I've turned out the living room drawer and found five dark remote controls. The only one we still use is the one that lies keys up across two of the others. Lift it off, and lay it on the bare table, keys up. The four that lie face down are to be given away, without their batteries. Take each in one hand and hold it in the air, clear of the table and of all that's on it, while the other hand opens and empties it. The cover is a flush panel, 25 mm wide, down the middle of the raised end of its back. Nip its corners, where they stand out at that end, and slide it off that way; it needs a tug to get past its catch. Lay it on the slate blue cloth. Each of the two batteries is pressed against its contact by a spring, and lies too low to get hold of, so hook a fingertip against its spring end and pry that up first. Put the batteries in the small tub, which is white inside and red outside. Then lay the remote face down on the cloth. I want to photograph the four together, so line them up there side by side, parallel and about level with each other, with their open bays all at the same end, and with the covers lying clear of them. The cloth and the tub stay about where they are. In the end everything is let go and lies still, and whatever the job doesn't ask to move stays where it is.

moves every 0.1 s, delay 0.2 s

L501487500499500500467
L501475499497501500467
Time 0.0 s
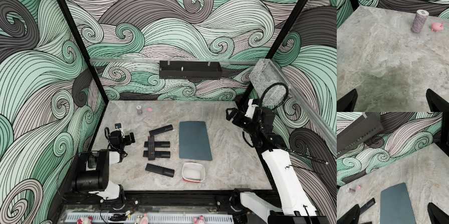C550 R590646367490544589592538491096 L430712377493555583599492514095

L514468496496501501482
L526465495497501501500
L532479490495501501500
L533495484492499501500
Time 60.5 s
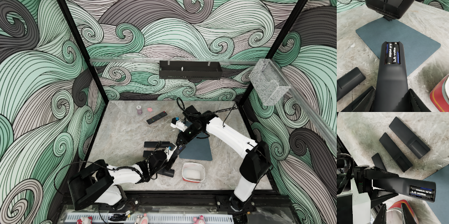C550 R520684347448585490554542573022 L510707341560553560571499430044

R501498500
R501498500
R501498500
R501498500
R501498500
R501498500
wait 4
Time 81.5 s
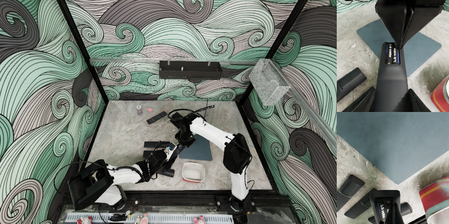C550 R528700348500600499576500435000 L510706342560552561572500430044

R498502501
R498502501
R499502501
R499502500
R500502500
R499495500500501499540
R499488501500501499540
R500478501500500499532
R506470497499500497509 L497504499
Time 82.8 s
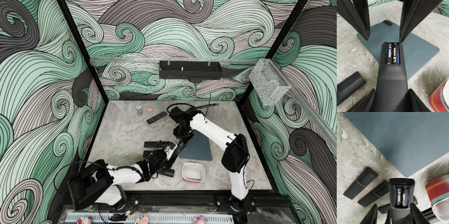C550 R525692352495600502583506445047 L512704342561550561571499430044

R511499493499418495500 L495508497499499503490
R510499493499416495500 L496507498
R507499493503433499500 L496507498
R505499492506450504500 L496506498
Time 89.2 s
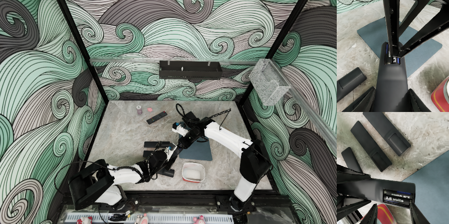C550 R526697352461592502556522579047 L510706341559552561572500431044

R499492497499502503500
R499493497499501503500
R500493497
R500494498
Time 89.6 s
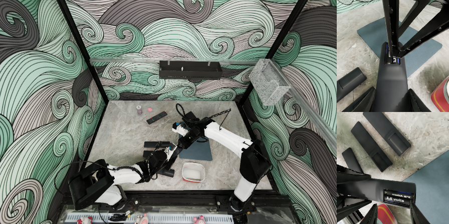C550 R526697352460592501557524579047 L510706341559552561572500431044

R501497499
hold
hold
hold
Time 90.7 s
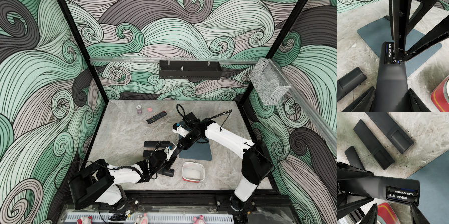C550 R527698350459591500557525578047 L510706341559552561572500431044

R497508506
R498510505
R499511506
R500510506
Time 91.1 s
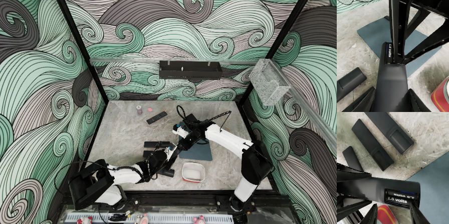C550 R526699350458591501557525578047 L510707341559552561572500431044

R502510506
R503510506502500498500
R503510506503500496500
R503510507504500495500
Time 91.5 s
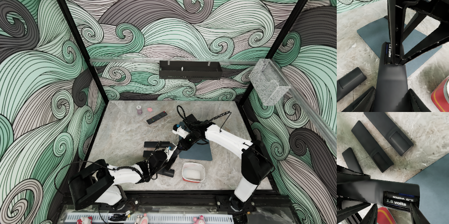C550 R526700351457590502557525579047 L510707341559553561572500431044

R503510508505500493500
R503510507505500494500
R503509507504500495500
R503509507503500495500
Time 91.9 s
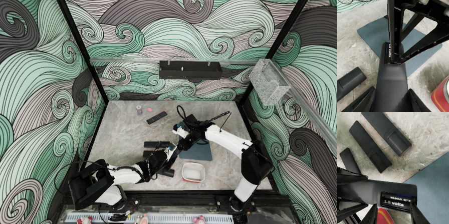C550 R526700351459591504557523579047 L510707341559553561572500431044

R504508507503501496500
R504508507503501496500
R503508506503500496500
R503508506502500497500
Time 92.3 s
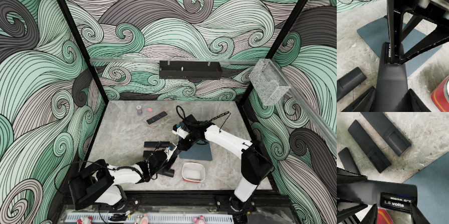C550 R526701352460591504557522579047 L510707341559553561572500431044

R503508505501500497500
R503507504
R503506503 L502497500
R504504504 L502496500
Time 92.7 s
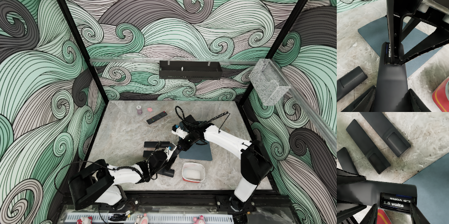C550 R526701352461592505556520580047 L510707342558553562573501431044

R504503503 L503496500
R504503503 L503496500
R504503503 L503496500
R504502503 L502496500
R504502503 L502496500
R504502503 L502496500
R504502503 L502496500
R504502503 L502496500
R504502503 L502496500
R500502499499501500475 L502496501
R497502495498501501475 L502496501
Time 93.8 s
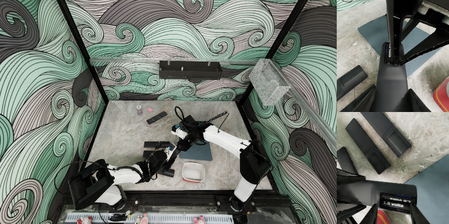C550 R526702352461592505556520580047 L509707342558554562573501431044

R491500489495501504486 L502496501
R484498480492499507500 L502496501
R482492478491499508500 L502496501
R482486478490499508500 L502496501
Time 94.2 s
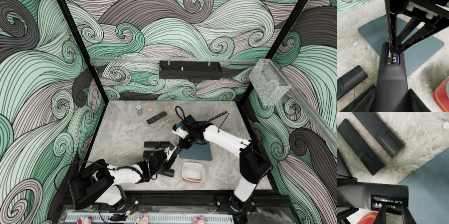C550 R527702354463593508559516579022 L510707341558554561573501431044

R480481476490498509500 L502497501
R478475474489497510500 L501497501
R476471473488496512500 L501498500
R474468472488495513500
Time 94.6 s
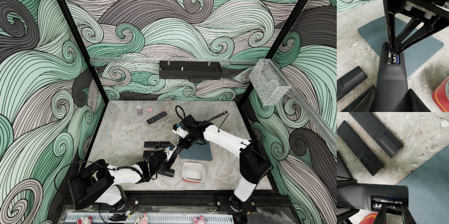C550 R528701354464593509561516577022 L510707342559553562572500431044

R472466471487495515500 L499502499
R471464471486494516500 L498505498
R470463471487494516500 L497508498497500503490
R469462470487493516500 L496511497497500504490
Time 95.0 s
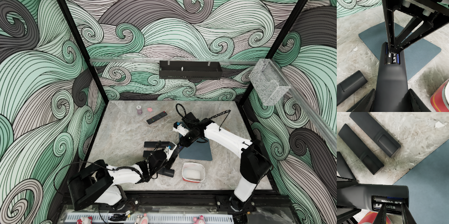C550 R528697355465593508563517576022 L511704342560549563572499431044

R468460470488493517500 L496513497496500505490
R468458470488493517500 L495514497496500505490
R471460470488493516500 L495513497496500505490
R477464472490494512500 L494513498497500505490
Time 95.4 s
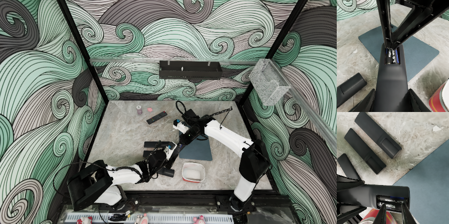C550 R526692355462592506562521576022 L512703342562548562572498430044

R482471475491495510500 L493514498497499505490
R484476477492495509500 L494513499497499505490
R484480477492496509500 L494511499498499504490
R484481478493496509500 L495508500498499503490
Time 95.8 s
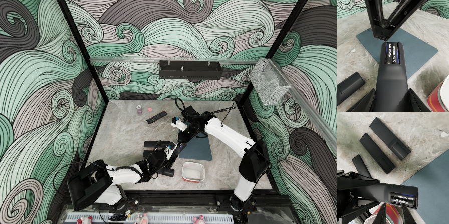C550 R524687353459591502560525576022 L512704342561550561571499430044

R483481479494496510500 L497504500
R483480480494496510500 L498502500
R484481482495496509500
R488483487496497508500
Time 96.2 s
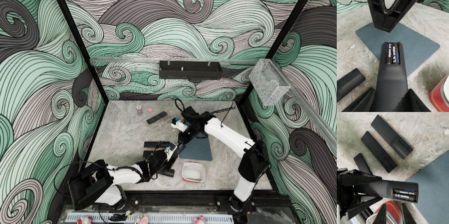C550 R523687351458591499559528576022 L511706341560552560571499430044

R493487491497498506500
R497490494498499505500
R498492496500499503500
R499494499
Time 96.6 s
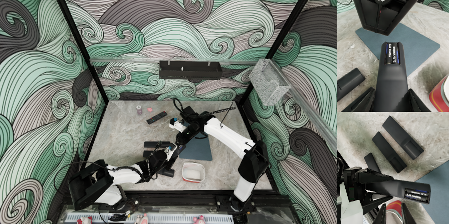C550 R520685348454588495556534576022 L511706341560552560571499430044

R500498500
hold
R501502501
R501502501
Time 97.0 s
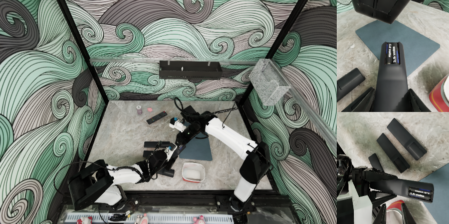C550 R520683348452587495555535576022 L511706341560552561572499430044

R500502501
R500502501
R501502501
R500502501
R500502501
R501502501
R505505504501505494505
R509509507501510488505
R512511510500514483500
R514513511499516480500
R516517512497517478500
R519522510496518476500
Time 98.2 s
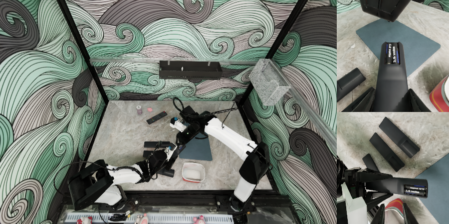C550 R521682350460592502564527572026 L511706341560552561572499430044

R521522509494518475500
R522520508494518475500
R522519507493518476500
R524519505492518476500
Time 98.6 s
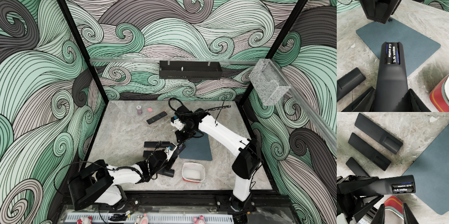C550 R524686353479598504579514560026 L511706341560552561572499430044

R520516501493513481500
R517513498493532486500
R513509495494551491500
R510507496495568494500
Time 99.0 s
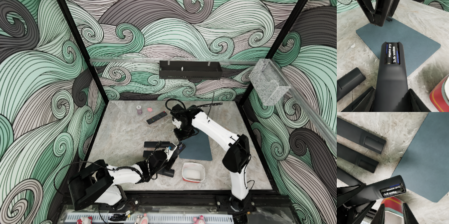C550 R527688355493600501589505545026 L511706341560552561572499430044

R507507498495576495500
R506507498496580496500
R506507498496583496500
R506512498496561496500
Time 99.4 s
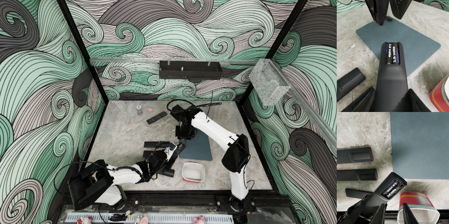C550 R527688352495600501598505481026 L511706341560552561572499430044

R506515499497539495500
R506518499497520495500
R506518499498510495500
R506519499498506495500
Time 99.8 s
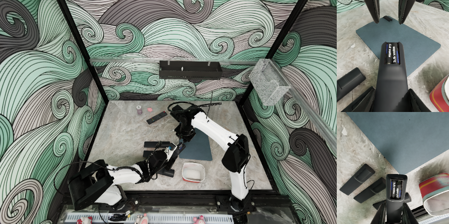C550 R526689351495600501578504438026 L511706341560552561572499430044

R506519499498503495500
R505515499499502496500
R505512499499501496500
R505509499499501496500
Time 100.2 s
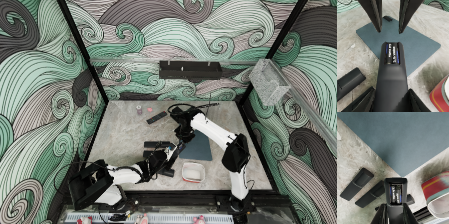C550 R526692351496600500576503435026 L511706341560552561572499430044

R505506499499501496500
R506506498498501496500
R506506498498501495500
R506506498498501495500
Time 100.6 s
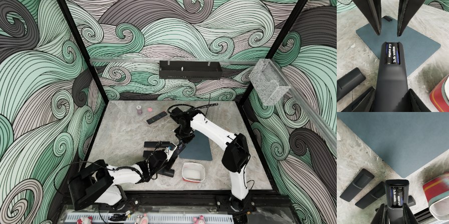C550 R525693351495600501575504435026 L511706341560552561572499430044

R506506498498501496500
R504506498498500497500
R503505498
R502503499
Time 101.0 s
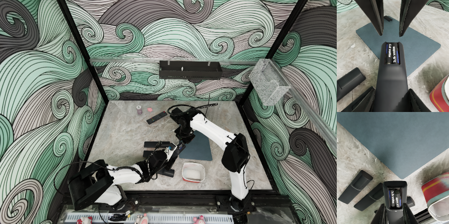C550 R526694351498600500575502434026 L511706341560552561572499430044

R502502499
hold
hold
hold
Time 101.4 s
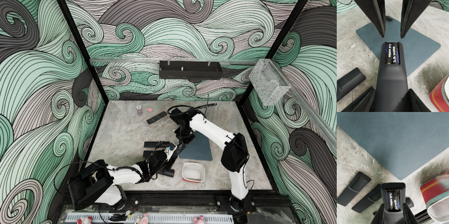C550 R527694351499600499575500434026 L511706341560552561572499430044

R500503498500500500494
R500505497500500500494
R499507498
R497506501
R495504503503500502500
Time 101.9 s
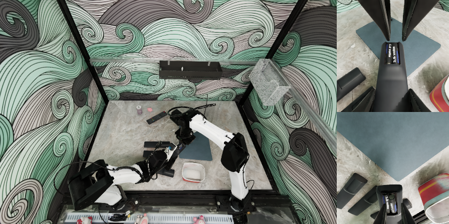C550 R528697349501600497575497434021 L511706341560552561572499430044

R495504504503500503500
R495504504504500503500
R495505503503500503500
R495501504503500503500
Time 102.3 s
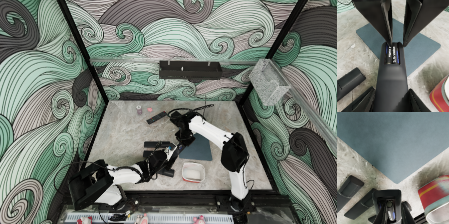C550 R528700349502600496575496434021 L511706341560553561572499430044

R494497505504500503500 L502497501
R495495505504500503500 L502496502
R495495505504501503500 L502496501
R495495504503500503500 L502496501
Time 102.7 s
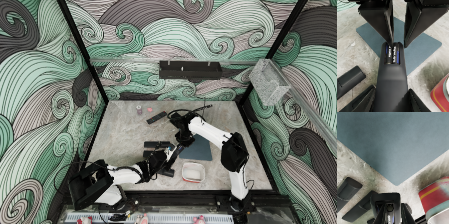C550 R528701349502600496575496434021 L510707341559553561572500430044

R495495504503500503500 L502496501
R495495504503500503500 L502496501
R496495504503500503500 L503496501
R497495503503501502500 L503497500
R497495502 L503497500
R498496502 L503497500
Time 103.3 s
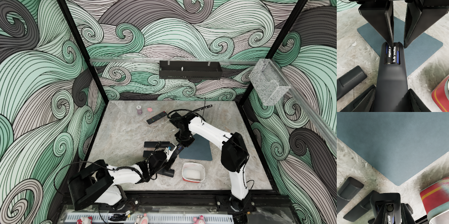C550 R528701349501600497575497434021 L510707341559553561572500431044

R498497501 L503497500
R498497501 L502498500
R498498501 L502498500
R498498500 L502498500
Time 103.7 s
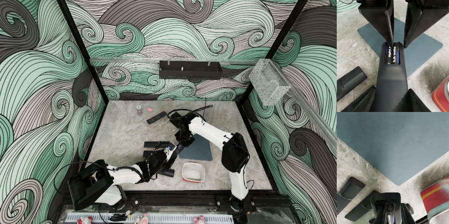C550 R528700349501600499575499433021 L510707341559553562572500431044

R499498500 L502499500
R499498500 L502499500
R499499500
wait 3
R497501501
R494501503
R494501503
R497504501 L498502500
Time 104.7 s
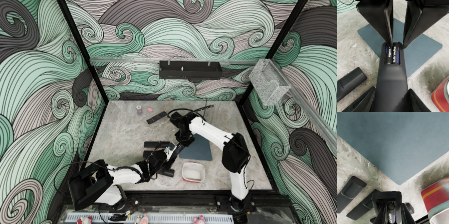C550 R526699350499600501575502434021 L511706341560552561572499430044

R501509498496500498500 L497504499
R501510498496500498500 L497504500
R501511498496500498500 L497504500
R502511498496500498500 L496504500
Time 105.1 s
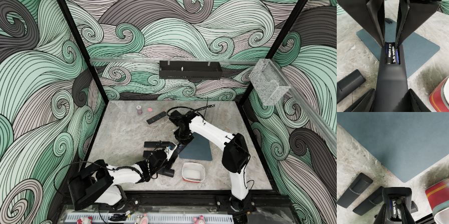C550 R525698351497600503575504434021 L511705342560551561572499430044

R502510498496500498500 L497504499
R502508498497500498500 L498503499
R502506499
R503503499
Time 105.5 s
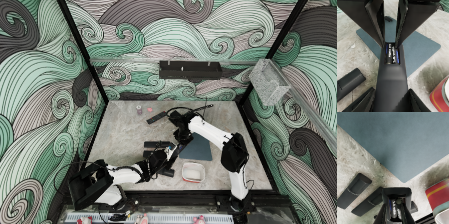C550 R525699351498600500575502434021 L510706341559553561572499430044

R503502499
R503501500
R503501500
R503501500
R502501499
R502501499
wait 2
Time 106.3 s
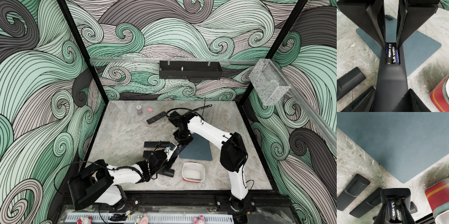C550 R525700350499600499575501434021 L510707341559553560572499430044

hold
R502501499500500499495
R503500498500500499495
R503500499500500499492
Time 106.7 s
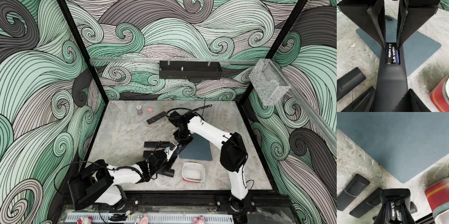C550 R525700350499600499575500434019 L510707341559553561572499430044

R502500500501500500492
R501499500501500500493
R500499500501500501495 L501498501
R500498501501500501495 L501498501
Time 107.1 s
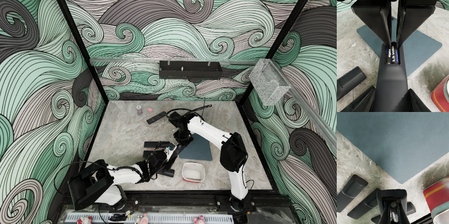C550 R526701350500600498575499434010 L510707341559553561572500431044

R501498501501500501495 L501497501
R500497501501500501506 L502497500
R500497500 L502497500
R500496500 L502497501
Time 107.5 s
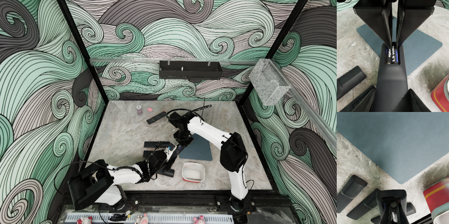C550 R526701350500600498575499434009 L510707341559553561572500431044

R500497500 L502497501
R499497501 L502497501
R499497500 L502497501
R499497500 L501497501
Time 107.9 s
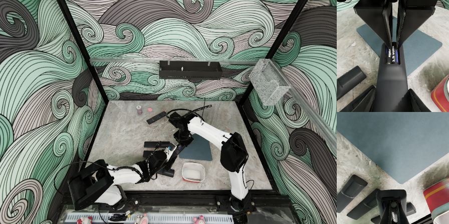C550 R526701350499600499575499434010 L510707341559553561572500431044

R500498500 L502497501
R500498501 L502498500
R499498501 L501498500
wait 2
R500493501501500500490
R501487502
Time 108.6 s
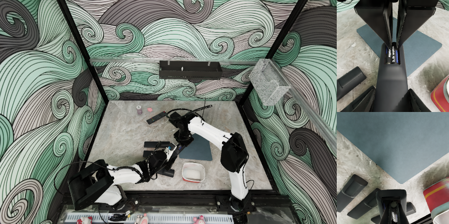C550 R526700350499600499575500434010 L510707341559553561572499431044

R502480503500500500504
R502475504
R501474503 L498506498
R501477501 L496511497497500504490
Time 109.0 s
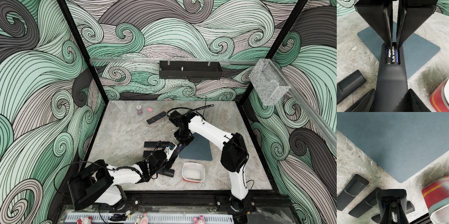C550 R526696351500600501575500434009 L511704342561549562572499431044

R511487488497500498500 L495512497497500505490
R520495478497500496500 L495512497497500504490
R528499467498500495500 L495512497497500504490
R528493463502500496500 L496510497498500504490
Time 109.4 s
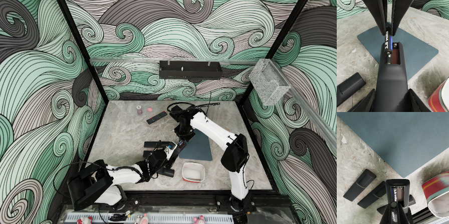C550 R528690350500600501575501434009 L512704342561549562572498430044

R522490470505501498500 L497509497498500503490
R514496468506501499500 L497507498
R509504466505501498500 L497505499
R508509465504502497500 L498504499
